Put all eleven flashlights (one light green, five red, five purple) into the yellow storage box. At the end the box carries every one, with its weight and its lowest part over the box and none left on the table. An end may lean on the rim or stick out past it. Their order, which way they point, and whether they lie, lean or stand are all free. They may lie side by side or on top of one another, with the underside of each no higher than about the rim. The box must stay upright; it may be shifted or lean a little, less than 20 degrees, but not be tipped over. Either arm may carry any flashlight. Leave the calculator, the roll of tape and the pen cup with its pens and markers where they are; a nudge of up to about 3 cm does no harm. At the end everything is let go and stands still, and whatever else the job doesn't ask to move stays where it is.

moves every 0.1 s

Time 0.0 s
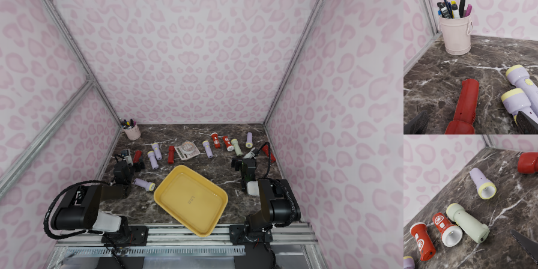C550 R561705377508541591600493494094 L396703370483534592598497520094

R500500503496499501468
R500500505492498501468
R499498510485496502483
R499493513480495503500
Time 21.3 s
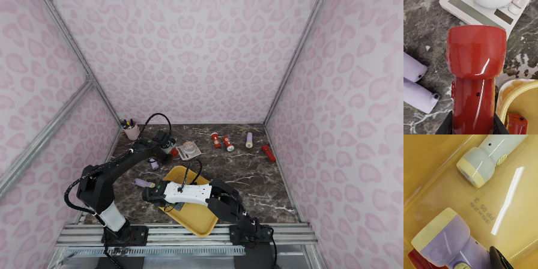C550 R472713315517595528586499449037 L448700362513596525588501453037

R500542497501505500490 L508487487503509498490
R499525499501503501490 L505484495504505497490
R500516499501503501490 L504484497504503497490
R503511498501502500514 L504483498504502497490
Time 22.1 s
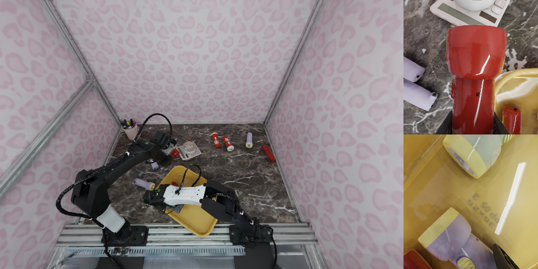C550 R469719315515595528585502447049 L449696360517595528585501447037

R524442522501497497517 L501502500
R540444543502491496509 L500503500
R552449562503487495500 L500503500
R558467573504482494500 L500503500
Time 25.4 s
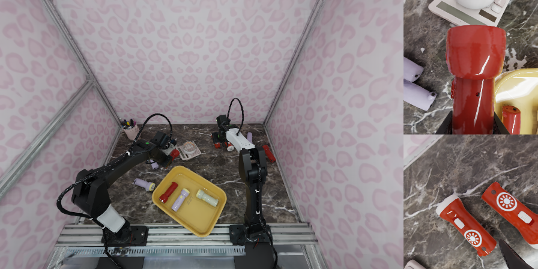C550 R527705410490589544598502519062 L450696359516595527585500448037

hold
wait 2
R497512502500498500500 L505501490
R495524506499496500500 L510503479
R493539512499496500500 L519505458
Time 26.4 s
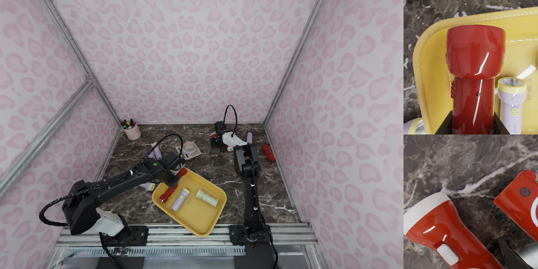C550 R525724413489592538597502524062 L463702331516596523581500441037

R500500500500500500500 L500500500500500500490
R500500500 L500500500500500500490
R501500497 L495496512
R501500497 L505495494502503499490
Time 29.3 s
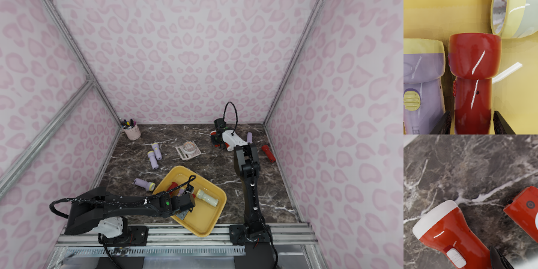C550 R523718417487590541596501527037 L474719306518594529584501446045

R490430480503467495490 L487459512500493502516
R485426469505456494490 L480443524500489501517
R480436456506451495490 L461450543498479503510
R475449449507449495490 L444466552495473506500
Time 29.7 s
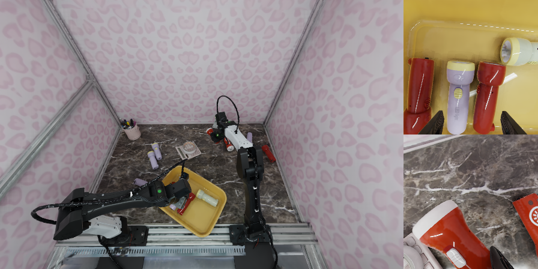C550 R519702410476590538579495561037 L470702317517593534592497460061

R475469449505458496490 L434488556491467508500
R475485453503467497490 L433498555489465507500
R481490468502479499490 L438502556489464504500
R490489481502488501490 L443505558489463503500
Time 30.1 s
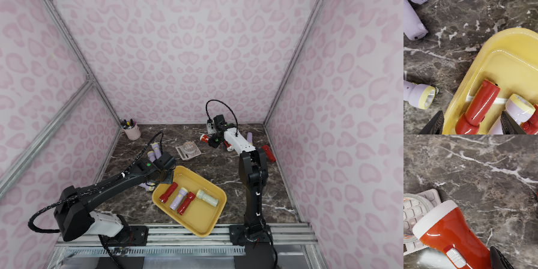C550 R512701398469591529556492582037 L448698339499595531600500502061

R496483492503494502490 L445507559489464501500
R498481495503496502490 L447507559490466499500
R499481495503498502490 L451507555492473499500
R499481495503498503490 L455509551493480499500
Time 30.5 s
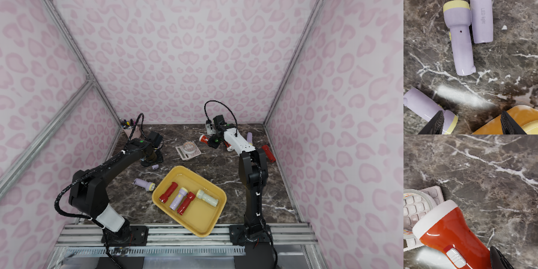C550 R512701398469590529554492584037 L431697359490596524594501535061

R499483495503499502490 L470515535494489499500
R500488496 L482520522494496499500
R500497498 L495521508495501499500
R500504498 L502519505496503499500
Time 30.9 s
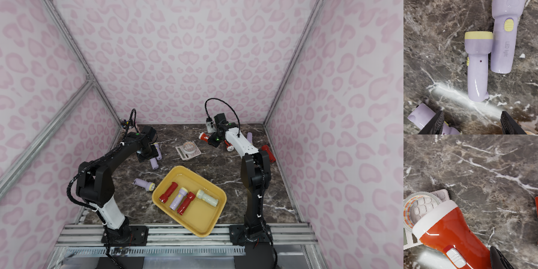C550 R511695397466588532553490584037 L422701368488597520589502546061

R501507498 L505514504497503499500
R501506499 L505513502497502499500
R500504500 L504513500497502500500
R500503501 L503513500497502500500
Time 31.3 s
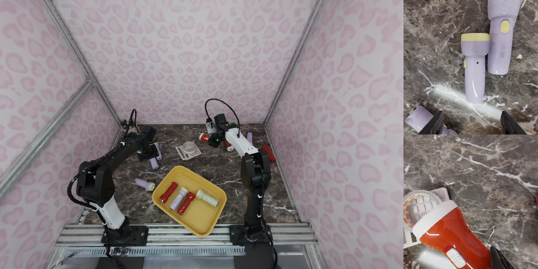C550 R511695396466589532553490584037 L422701369489597521589501545061

R500503501 L503513500496502500500
R500503501 L503513499496502500500
R500503501 L503512498496501500500
R500503501 L502507499
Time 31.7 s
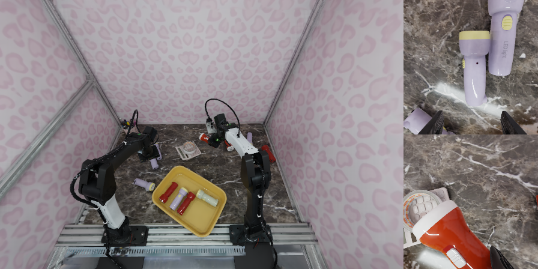C550 R511695396466589532553490584037 L423704369489598518590502544061

R500503501 L501502499
R500503501
R500503501
R500503501
R500502501
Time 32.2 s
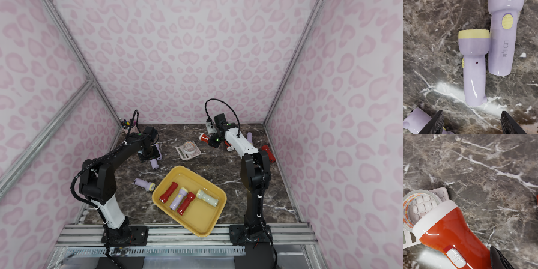C550 R511696396466589531553490584037 L423704369489598518590502544061

hold
hold
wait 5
R494499488 L501513502
R488500476 L502525504
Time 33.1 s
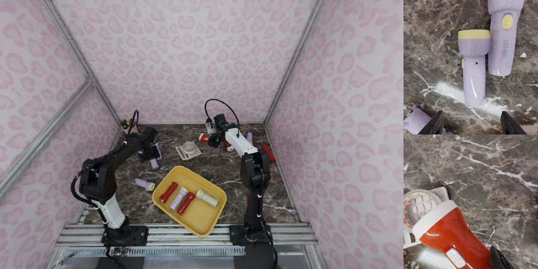C550 R511697395467589530553491584037 L423705369489598517590502544061

R477500452 L501541506499499499500
R469492436 L499550508
R463482429505501502490 L499542510
R461478430508503504490 L499530512503499499500
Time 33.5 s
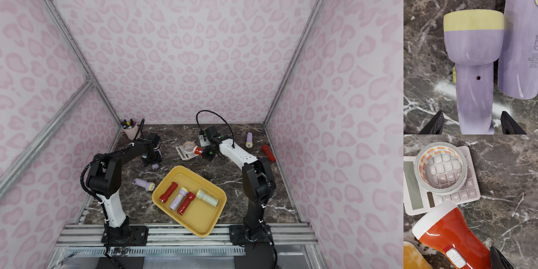C550 R500700372468591524549494587037 L423720369489599513590505544061

R463483432507505504490 L499515512505499499500
R465490431506506503490 L498509510505499499500
R468494435505507502490 L498506506503499499495
R470497437505508502490 L497504503501500500495
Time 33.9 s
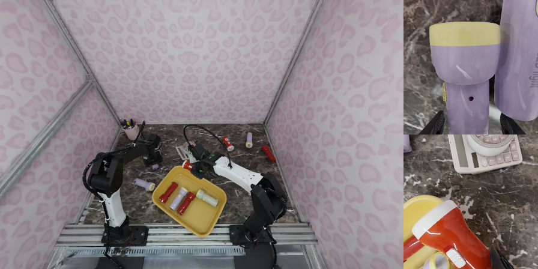C550 R488699349466591525546493588037 L423722371489598516590502545060

R479511455505509503490 L497503502501500500491
R488525471505510503490 L497502501500500500493
R499543494504510503490 L497502501500499500490
R503553508505508503490 L497502500500499500494
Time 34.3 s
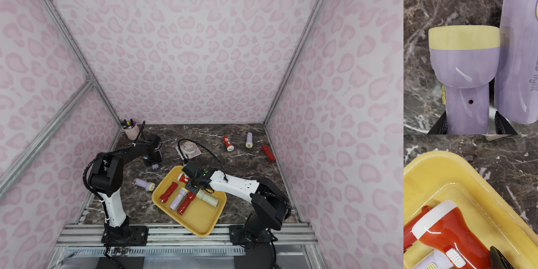C550 R483709334468591525549493587037 L423723371489598516590502545047

R500546514506506504490 L498502500500499500460
R499537514506504504490 L499501500500500500460
R496517515507504506490 L500489499500500500463
R496507515507503506490 L500476499500500500463
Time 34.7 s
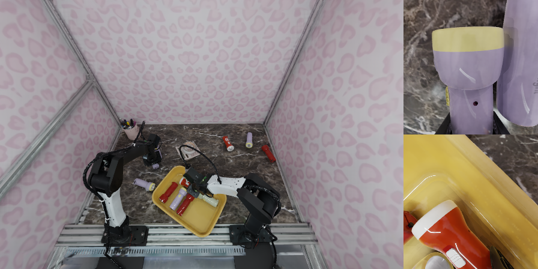C550 R483721335468591527551492586037 L423723371489598516589502545037

R498503512505503504514 L502457497500508500463
R502503508504503502509 L505438497501516499490
R503489505503502501508 L510430493503531499490
R504476501502502500500 L515428488504542498490
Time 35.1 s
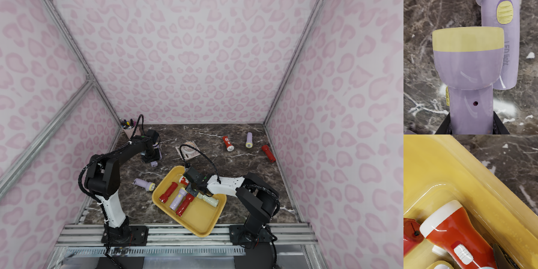C550 R482721336466590529551492586046 L424711370493598516596502529037

R504452500502503499516 L520441478503551499490
R503429500502504500516 L526454473501555499490
R514422508502507501509 L531467469501555499490
R528431512500510499500 L535475466502553499490
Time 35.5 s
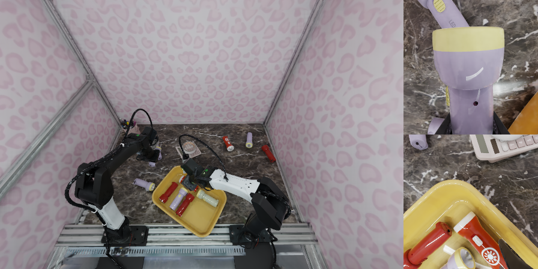C550 R479699339462586533554492584061 L429700363502599517598502481037

R552460525497514496500 L531482467502543499490
R566480538494517495500 L526487470502533499490
R573495546494518496500 L517488482503521498490
R569498548495516498500 L510488491503512498490
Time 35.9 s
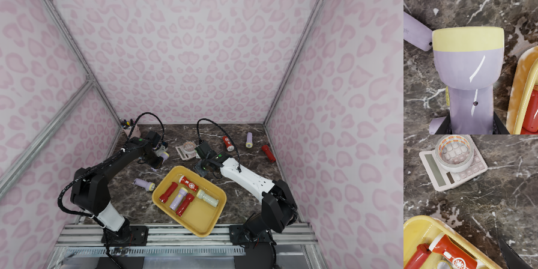C550 R499691355471588537571493570061 L435700355507599514587501451037

R562498549496515501500 L506486497503506497490
R558500552496515502500 L505486498504503497490
R557503553496515502500 L505486498504502497490
R556503552497515502500 L505486498504502497490
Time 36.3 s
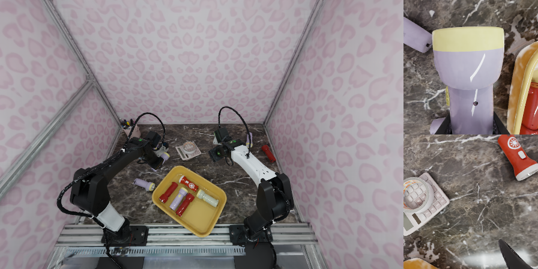C550 R520690374478589540585497553061 L435699355508599514586501448037

R556502552497514503500 L504487499503501498490
R556501552498513503500 L503492499
R553506554498512503500 L502497499
R551512553498511502500 L502498500
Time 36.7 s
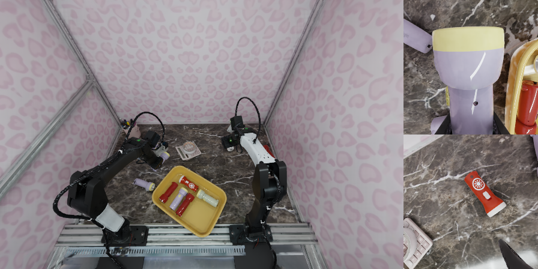C550 R539690395483588543593500537061 L436697354509598516585500448037

R534526545497507502500 L501498501
R519537536497505502500 L501498502
R505537523498502501500 L500498502
R497530518 L500498502
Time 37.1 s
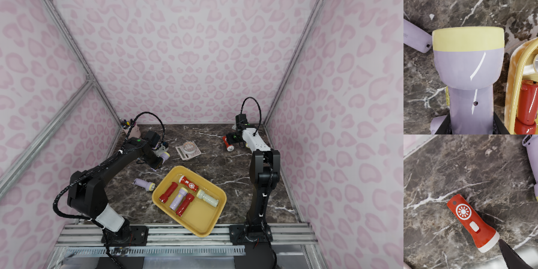C550 R547702405485591540595502530061 L436697354509598516585500447037

R496516514 L500498502
R496508513504499501500 L500498502
R496504509503499501500 L500499502
R496504506
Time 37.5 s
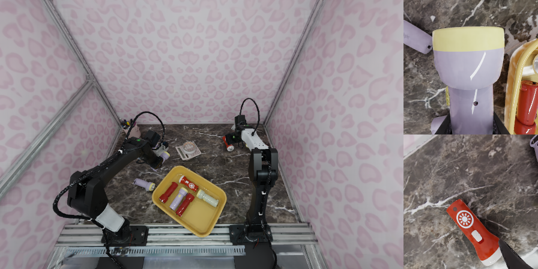C550 R547705408485590541595502530061 L436696355509598516585500447037

R496503504
R497502503
R497501503
R497501502
